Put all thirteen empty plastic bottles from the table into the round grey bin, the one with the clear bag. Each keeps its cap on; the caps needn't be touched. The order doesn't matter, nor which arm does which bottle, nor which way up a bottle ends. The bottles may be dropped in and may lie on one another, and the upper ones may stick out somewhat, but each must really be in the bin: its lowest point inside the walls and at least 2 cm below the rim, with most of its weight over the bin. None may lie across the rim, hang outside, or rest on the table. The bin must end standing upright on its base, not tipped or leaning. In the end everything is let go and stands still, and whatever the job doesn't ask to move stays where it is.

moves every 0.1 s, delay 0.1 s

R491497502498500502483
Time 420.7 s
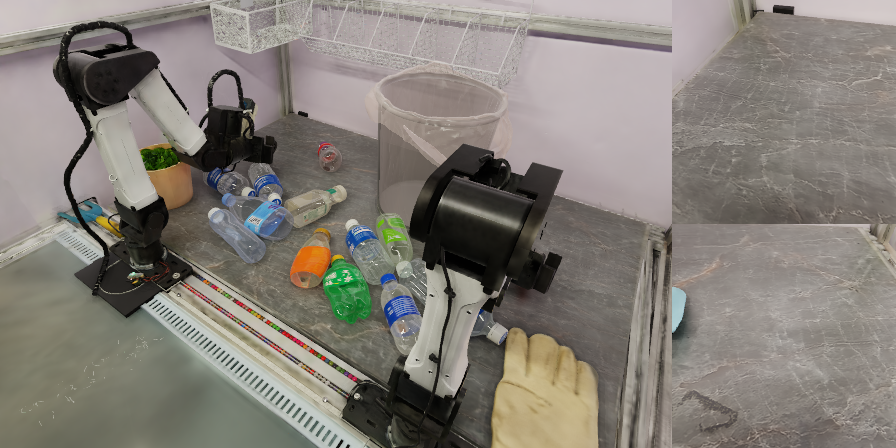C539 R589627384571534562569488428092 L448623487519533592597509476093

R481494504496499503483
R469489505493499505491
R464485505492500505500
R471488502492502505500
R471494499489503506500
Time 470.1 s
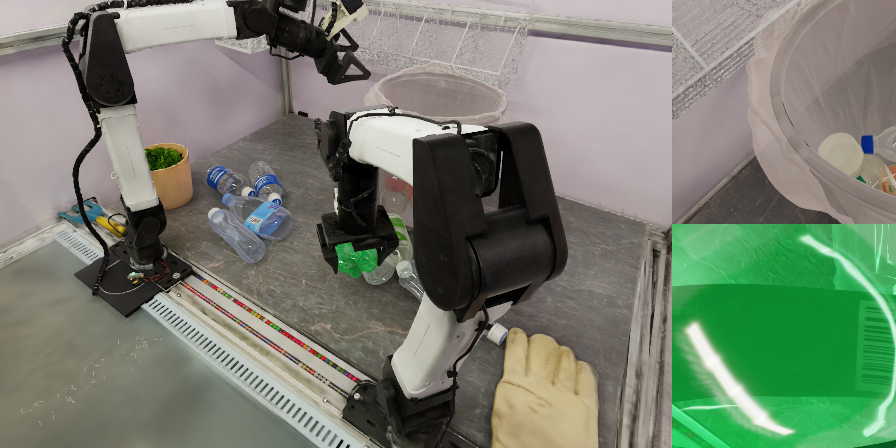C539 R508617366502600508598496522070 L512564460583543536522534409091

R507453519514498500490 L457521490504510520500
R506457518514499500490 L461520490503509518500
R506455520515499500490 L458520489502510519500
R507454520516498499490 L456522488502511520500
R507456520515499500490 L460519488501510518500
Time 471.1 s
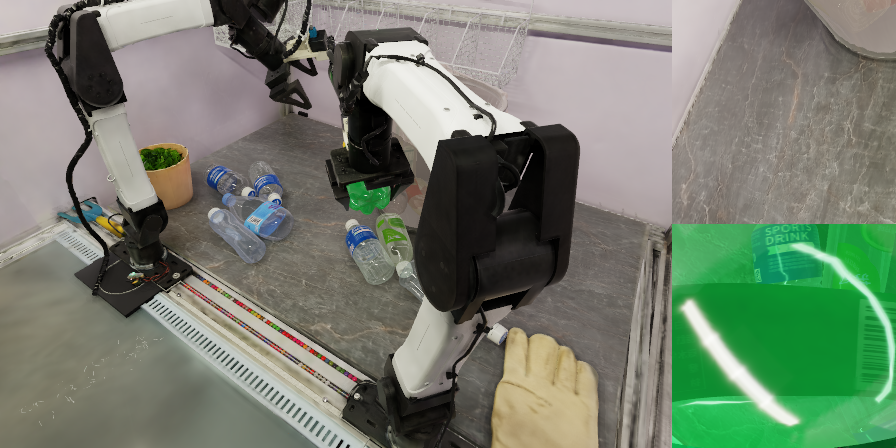C539 R512592377505595530597488521070 L485580461562573529487545412091

R507459524515500499490 L459512486499510517500
R508457526517500499490 L456512488499509518500
R509455526517500499490 L454513488499509519500
R509458525516500500490 L458510489499508517500
R510456527518501500490 L455513489498508519500
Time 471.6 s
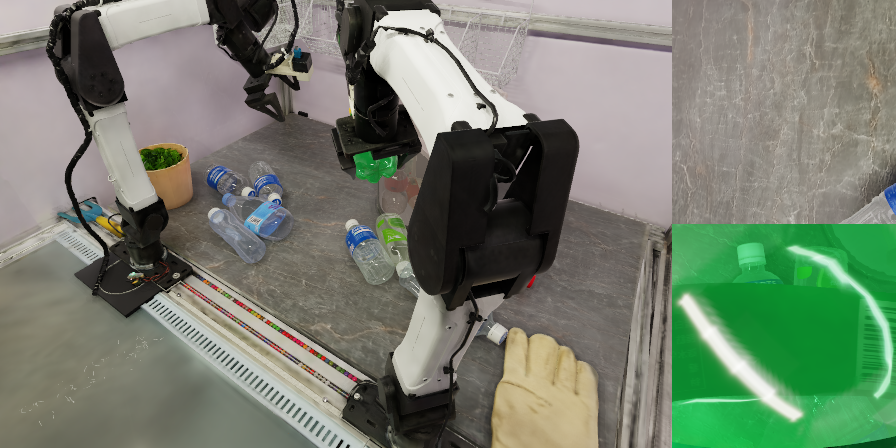C539 R515581385507591541597485518070 L472588460548585523469541414091

R511455528518501500490 L453515488497509520500
R509457526518501500490 L457514488496507518500
R510454530519501500490 L454518488495507520500
R511453531520502500490 L452522486493507522500
R510455531519502500490 L456522486493506521500
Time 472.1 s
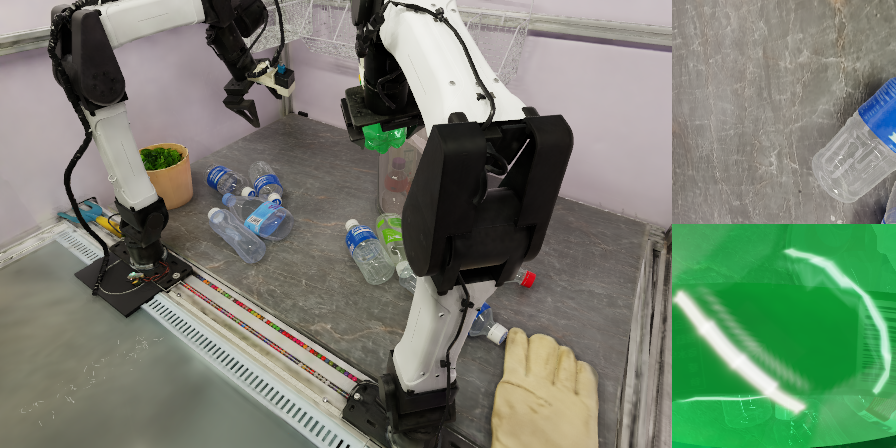C539 R518572392508586550597482514070 L459592461533592521454535419091

R510457530520502500490 L453525485491506522500
R510457530520501501490 L452528485490507524500
R509459528519501501490 L455526486490505522500
R508458527519501501490 L454529486489505523500
R505461524518500501490 L456528485489504522500
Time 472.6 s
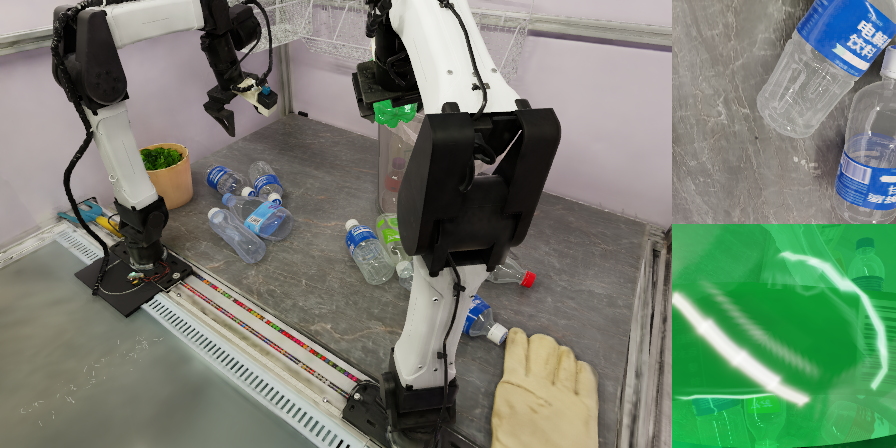C539 R523565400511581558598481509070 L446600461513598518442522422091

R505463522518500501490 L457528485489504521500
R504465518517500501490 L465521485489503517500
R502467515515500501490 L471519486490502513500
R500469513514499501490 L476518486491501510500
R500470511514499501490 L479519485491500509500
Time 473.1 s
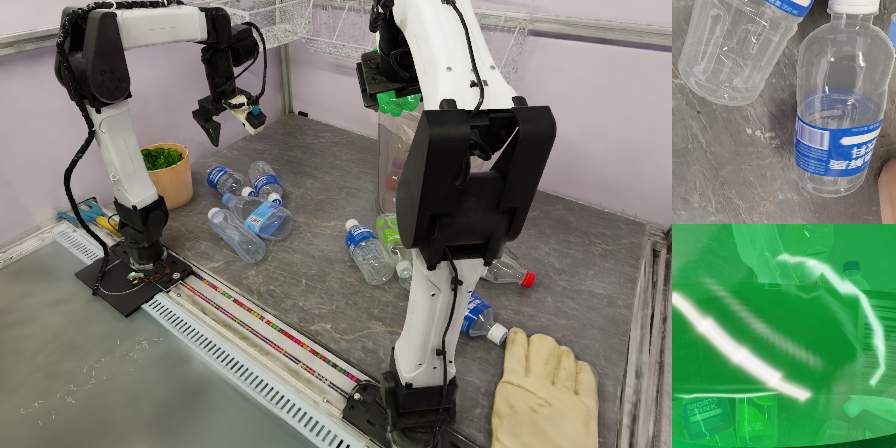C539 R524563404512578562598480507070 L436608461497599514436509424091

R500471510513499501490 L482516487492500507500
R500471509513499501490 L485512488493500506500
R500473508512500501490 L485511488493500506500
R499479506509500501490 L486511487493499506500
R499487502506500501490 L485512487492499506500
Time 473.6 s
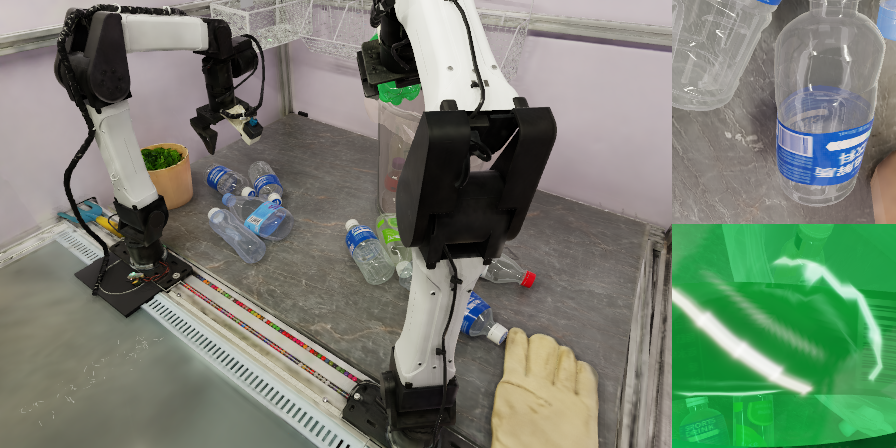C539 R524558407511573567598480506070 L433612461493599513435505424091

R500491499504500501490 L485511486492499506500
R500495498 L486508486492499505500
R500498497 L488506486492499505500
R500501498 L488504486492499505500
R500504499 L488504485492499505500
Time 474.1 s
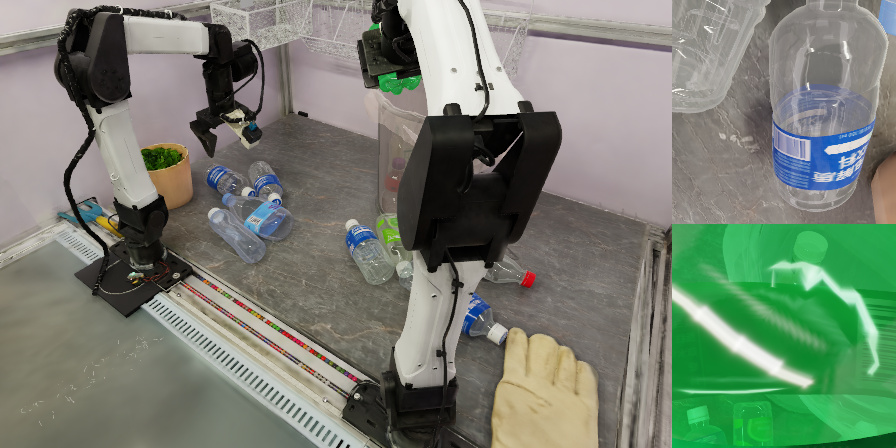C539 R524555407510569572598480505070 L432614461492599513435505425091

R500504500 L488504485492499504500
R500504500 L489504485492499504500
R500504500 L491503486493499504500
R500504500 L495502489495500503500
R500504500 L497500493497500501500
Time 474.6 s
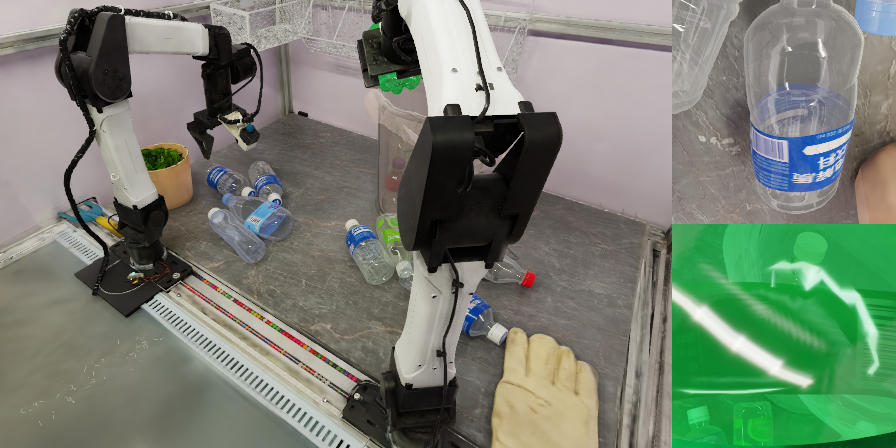C539 R524555407510569572598480505070 L430615459489599509435500424091

R500503500 L499500496
R500502500
hold
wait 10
R505496510502501500490 L500512500
R510491521506502501490 L499525501
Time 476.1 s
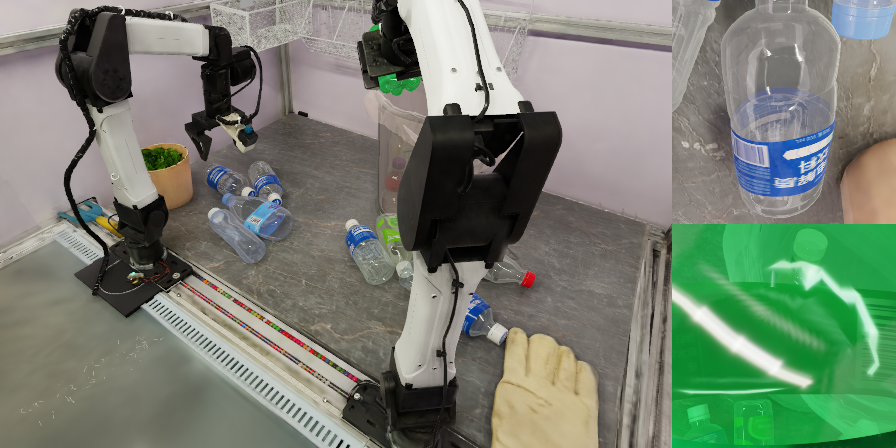C539 R524555407511570571598481504070 L429616458488599506435497424091

R515485533510503502490 L499531502
R517478542514502502490 L500529506
R516473544516502502490 L502525509503499498500
R516472545518501502490 L501528510502500498500
R515473546519501501490 L500532510
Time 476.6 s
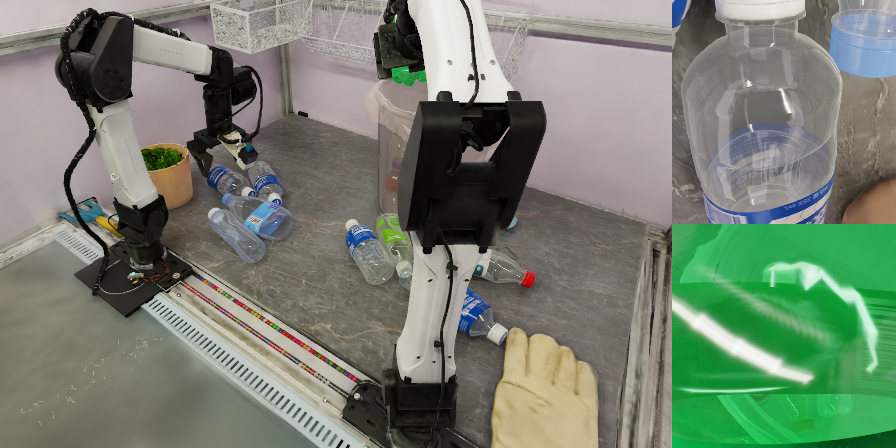C539 R531554418513565575599484497070 L428627456487599505436496424091

R516474548519501501490 L498536509
R517476550520501502490 L499533508
R518477551520501502490 L501528509
R518479550520502502490 L501525509
R517484549520502503490 L501520508
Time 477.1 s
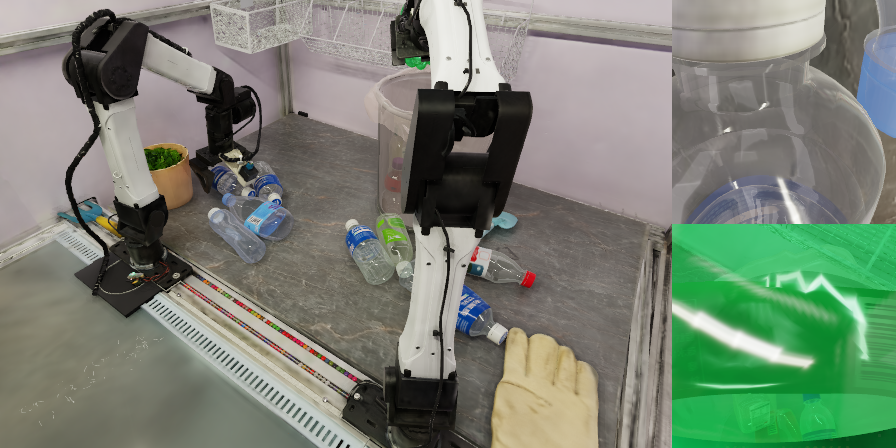C539 R539553434515554583599487491070 L427638457487599505436495424091

R517488549521501503490 L500516506
R518491547521501503490 L501511506
R517501545519501503490 L501508504
R515508545518501502490 L500507503
R512510541517501502490 L499506501
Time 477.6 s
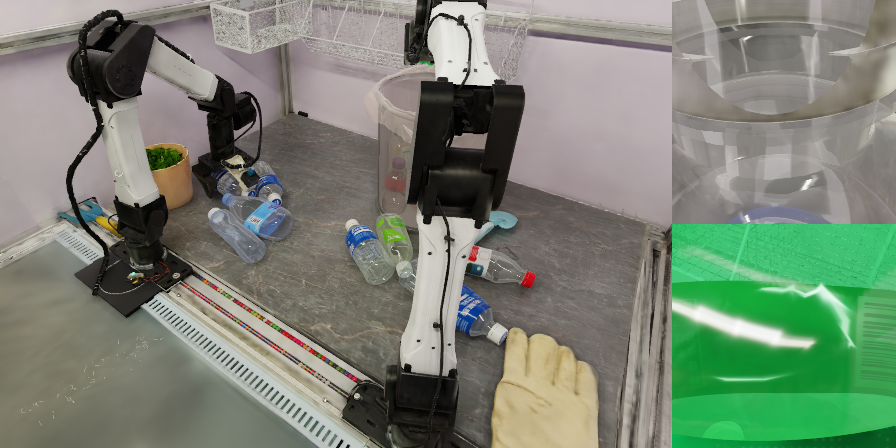C539 R547556449516541590599493485070 L427642459488599507435498424091

R511510537516500502490 L499505501
R511508533516500501490 L499505500
R510504527515500501490 L499505500499500501460
R508503523514500500490 L499504500499500500460
R504495516512500500490 L499502500500500500460
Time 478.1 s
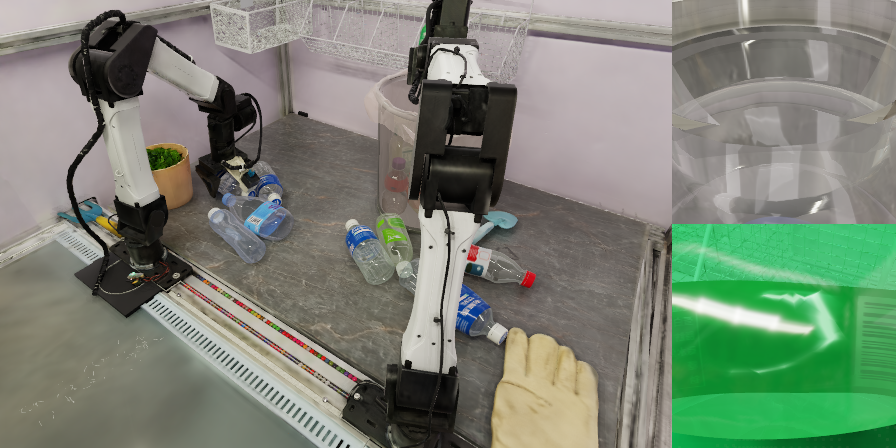C539 R552568460516533593599498483070 L427643459488599506435497424067

R501489511510500499490 L500502500500500500460
R500485508508500499490 L500492500500500500460
R500487506507500499490 L501482499500500500460
R500490506506500499523 L501467499
R500490505505499499523 L503453501
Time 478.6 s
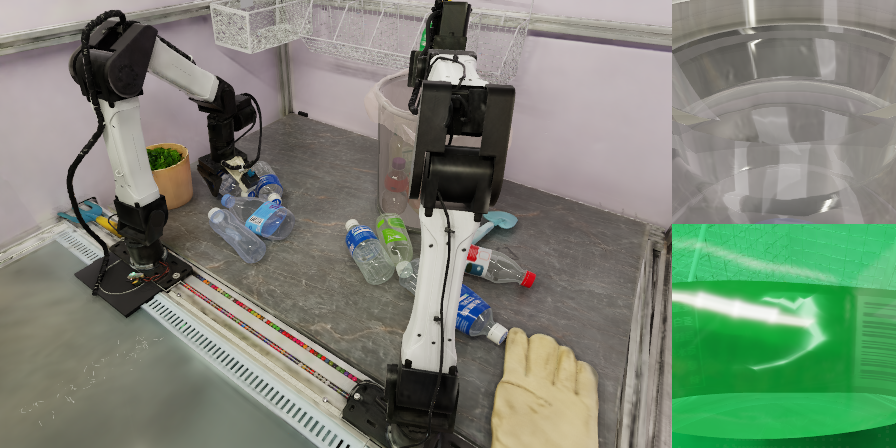C539 R552568462516528595599500483071 L427643458488599505435496424061

R500493504504499499520 L504455502
R498492493 L508454498502500498490
R497490482 L512455493500500497490
R496490478 L513458493500499496490
R498478464500503504500 L519457493502499493490
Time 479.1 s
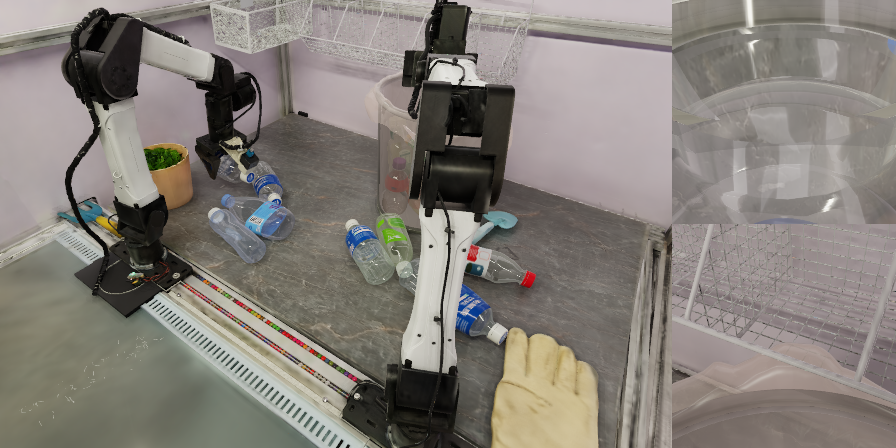C539 R552569462516526595599500483092 L428630460489599506435497424061

R501464455502507507500 L520458490502498492490
R504463448501509510500 L523457490502498491490
R508470446499512513500 L527455490502498488490
R512482446496514516500 L530453489503497487490
R513495454493513515500 L526458489502497488490
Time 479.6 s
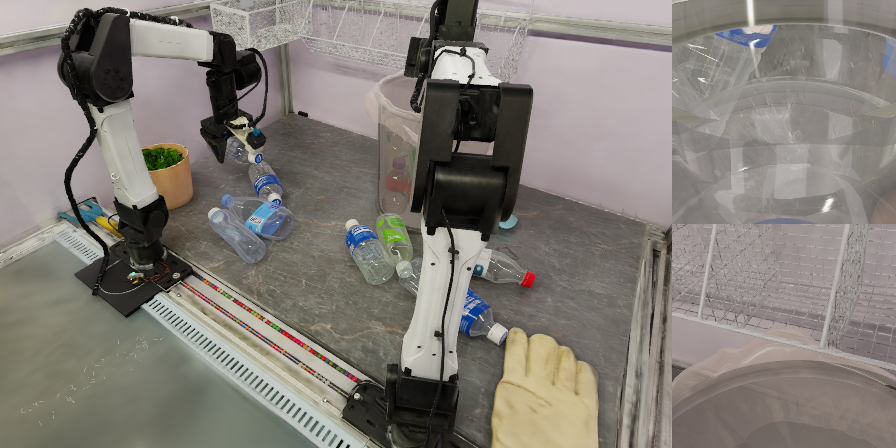C539 R552559448520526595597510477092 L436617459497600508435504424061

R513502455492514516500 L528458488502497487490
R513505454492515516500 L530457488502497486490
R511504458492514514500 L528460489502497486490
R512502456493514515500 L530457488503497485490
R512501454494515516500 L531456487503496484490
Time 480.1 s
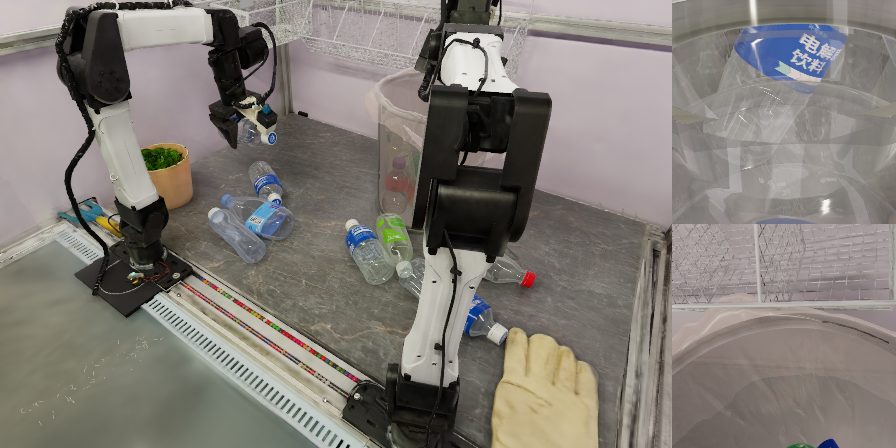C539 R556559435528536589589526462092 L446606456508599510437513424061

R511500458494514514500 L529459488503496485490
R510501456494515514500 L531457488503496484490
R510505456494515515500 L532455487502495484490
R509504460494514513500 L529458489502496485490
R510505459495515514500 L531458488502495484490
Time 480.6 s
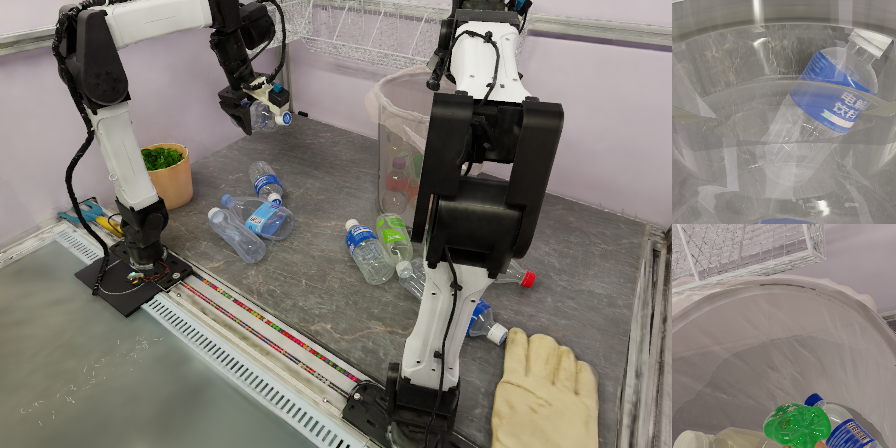C539 R561560424534546582576538447092 L457595454521597513441523423061

R509507459494515515500 L532460488501495484490
R508507462495514513500 L530462489501495485490
R507508461494515514500 L533460489501495483490
R506509461495515514500 L535461490500495483490
R506508463495514513500 L532465491500495484490
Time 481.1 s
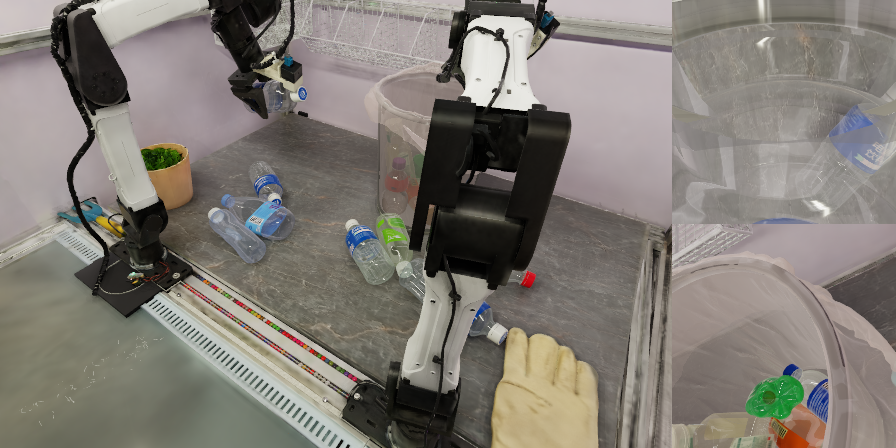C539 R564564415538556574558548434092 L467584451534593517449533421061

R507509462494515513500 L535462491500495483490
R506513461493515514500 L537459491500495482490
R504512465494513513500 L535460493501495482490
R503512464493514513500 L537458492500495481490
R502514464493514514500 L538457492500494481490
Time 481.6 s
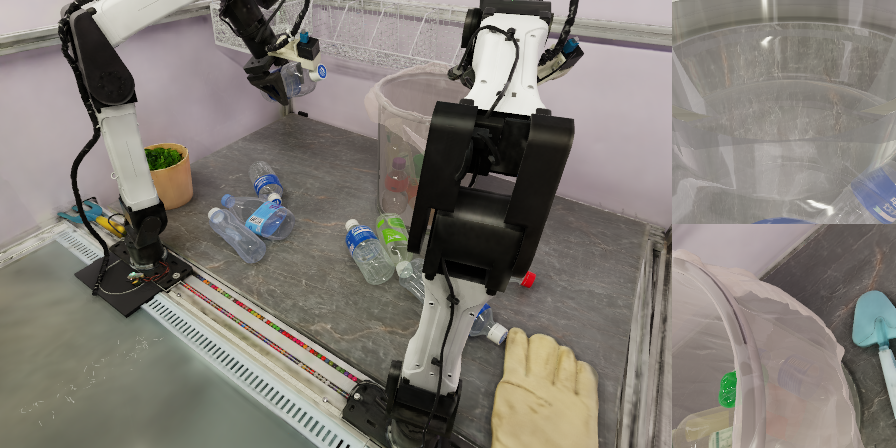C539 R568569406539566564537552423092 L477575448545588518457539419061

R500513467493513513500 L537458493501495481490
R500516467492513513500 L538457492501495480490
R499519468491514514500 L539456492500494479490
R499518471492512513500 L537456494501494480490
R499523473490512514500 L539455494500494479490
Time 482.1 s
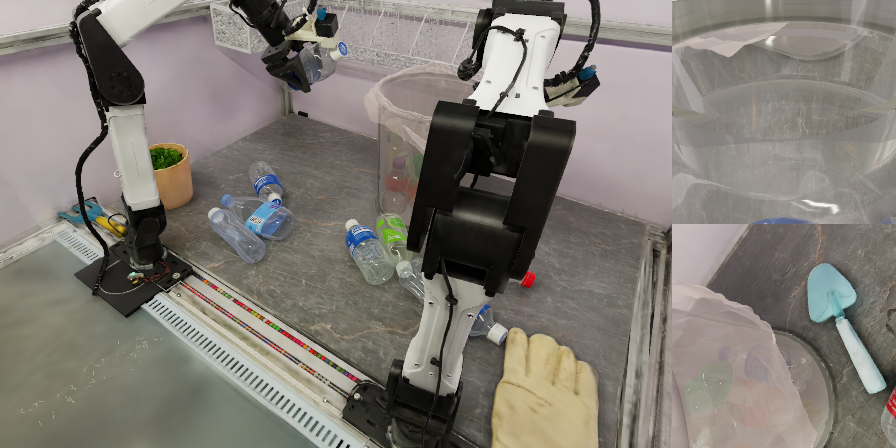C539 R571575398539575553515552416092 L489567444555581519467543416061

R498529475488512515500 L539453494500493478490
R497530477487511514500 L536455495501493479490
R496536477484512515500 L538454495500493478490
R496539476483514517500 L540453495500492477490
R496545476481515518500 L540453496500492477490
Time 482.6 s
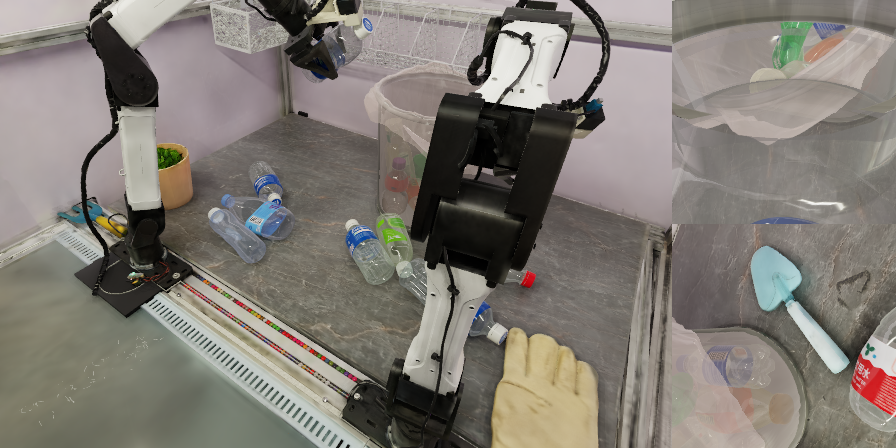C539 R572584394533585540494544411092 L502559441566573520478544413061

R496547476480516519500 L537455495500492478490
R494546477480514517500 L525460499500494481490
R493542478481513516500 L515464501501495484490
R492535479483511514500 L508467502502496487490
R492523480487507510500 L507468501503497488490
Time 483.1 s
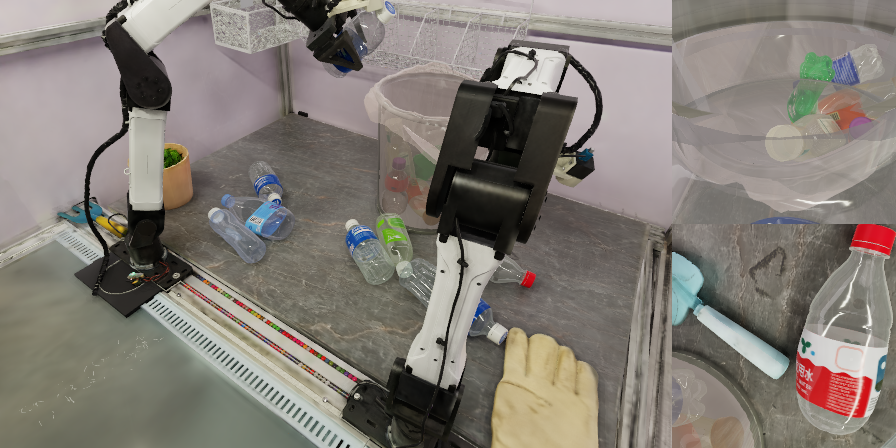C539 R574602391521596518471524407092 L511555439572566522487543411061

R492518481489505508500 L506469502504498488490
R492516482491503506500 L505472501503498489490
R492520481490502506500 L505475500503499490490
R493522482490501506500 L503478499503500492490
R493519483490501505500 L501483498502500494490
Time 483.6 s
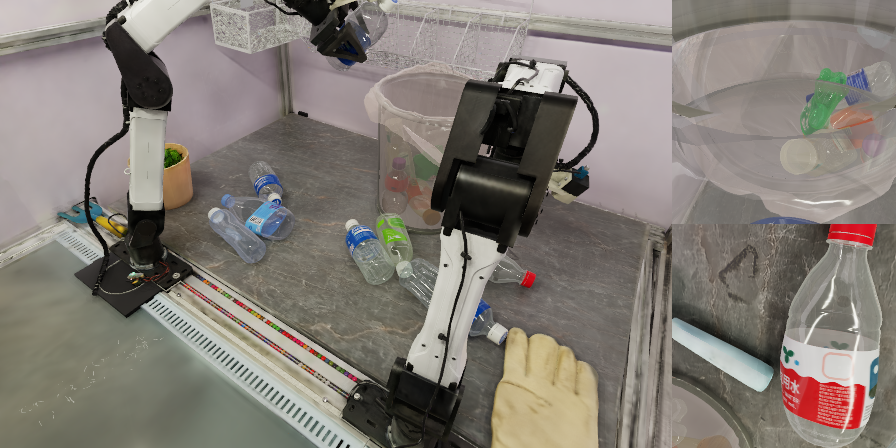C539 R574608391517598514465519408092 L513551440575562524492545411061

R494516484491501505500 L498489498502500496490
R493515483491501505500 L497494499
R493516483491501505500 L496497498
R493516482491501505500 L497501499
R493513483491500505500 L499505499
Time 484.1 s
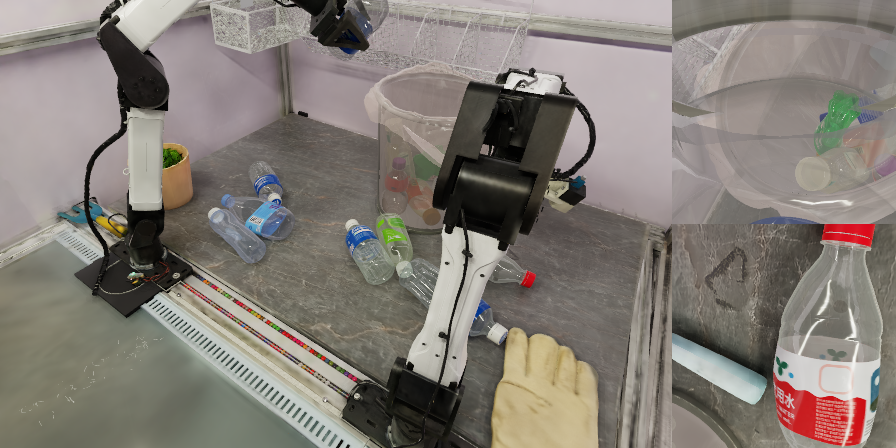C539 R575612391516598512463517409092 L513546440579556526495547412061

R493510483491500504500 L501507500
R492508483492500504500 L501506500
R492506483492500504500 L501504500
R491506482491500504500 L500504500
R491506482491500504500 L500503500
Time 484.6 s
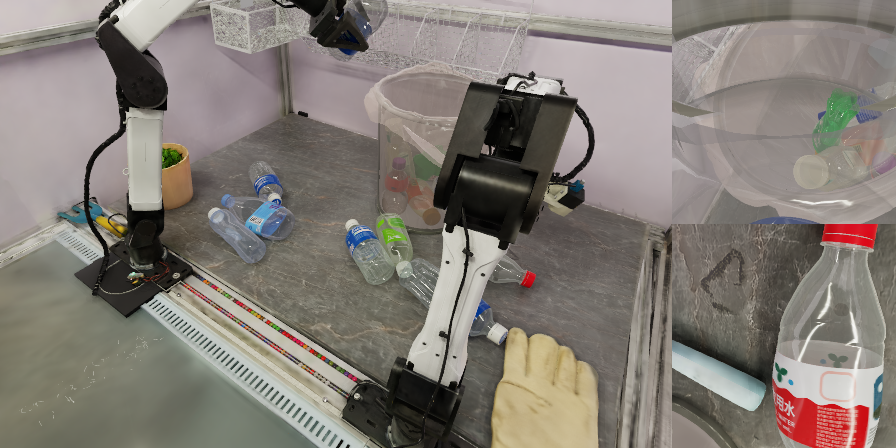C539 R575614391516598512463517409092 L513546440578557526495547412061

R492505482492500504500 L500503500
R493505485493500504500
R495503488494500503500
R497502493496500501500
R499500497
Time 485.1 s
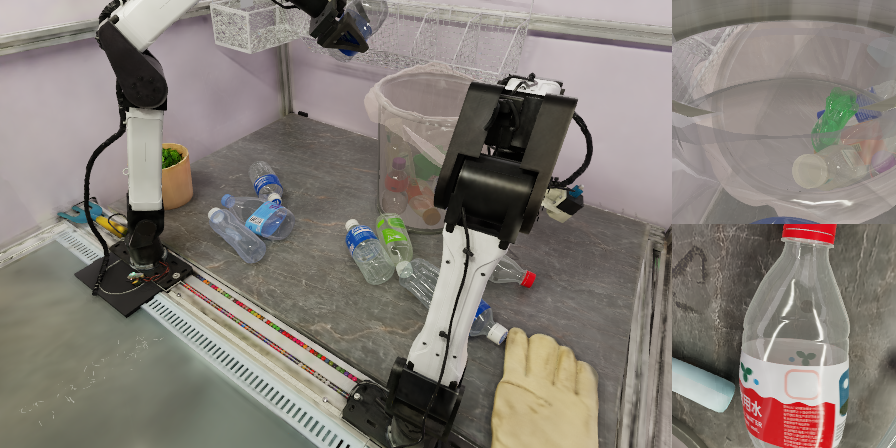C539 R573615387512599505462509408092 L513547440578557526495547412061

hold
hold
R501499501
R501499502
R501499502
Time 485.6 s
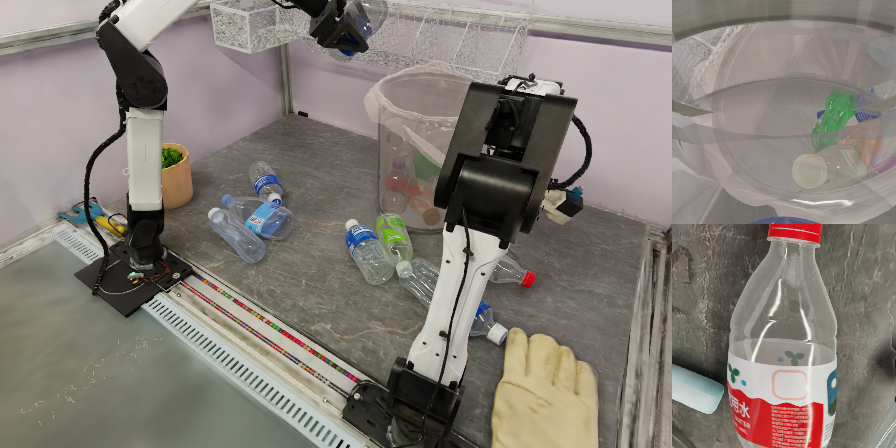C539 R572616386512599503462508408092 L513547440578557526495547412061

R501499502
R501499502
R501499502
R501499502
R501499502
R501499501
R501499502
R501499501
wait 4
R501512501501498500500 L509496498498499496490
R502525501501497500500 L518491496496497492490
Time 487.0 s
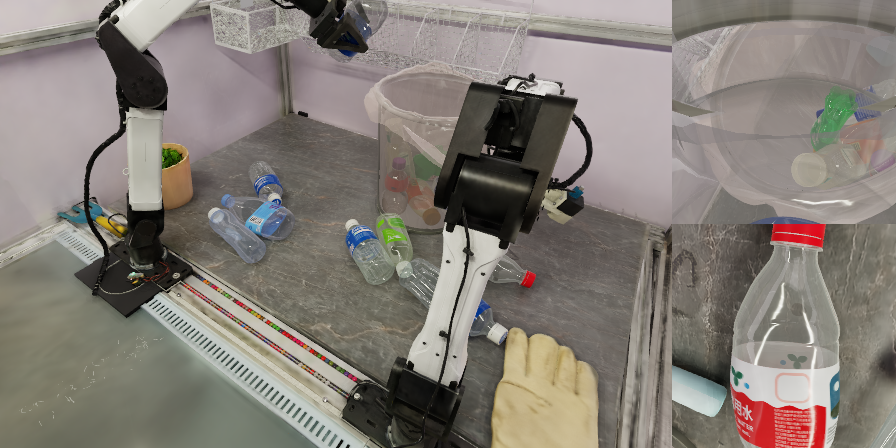C539 R573616387513599504462509408092 L513547440578557526494547412061

R502535500501496501500 L531485493493496487490
R502539500501495501500 L542479493491494482490
R504529503502495501500 L538480497492494483490
R504533505502496501500 L540477497491493480490
R504538506502497501500 L541473497490492478490
